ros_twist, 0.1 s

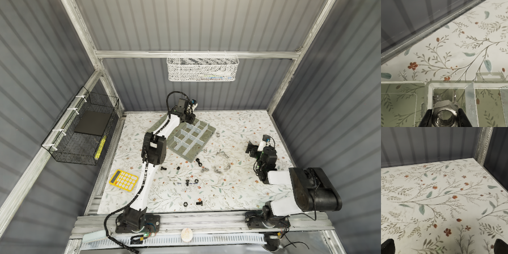R 368 -343 118, 93 -20 -29, -22 -98 -1, 94. L 607 32 97, 57 -43 -70, -60 -80 1, 25. Camera -118 68 880, 63 -2 -77, -3 -100 0

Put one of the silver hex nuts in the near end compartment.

right_twist: {linear: {x: 0.000, y: 0.000, z: 0.000}, angular: {x: 0.00, y: 0.00, z: 0.00}}
right_gripper: {position: 0.094}
left_twist: {linear: {x: 0.018, y: -0.014, z: -0.028}, angular: {x: -0.03, y: -0.06, z: 0.00}}
left_gripper: {position: 0.000}
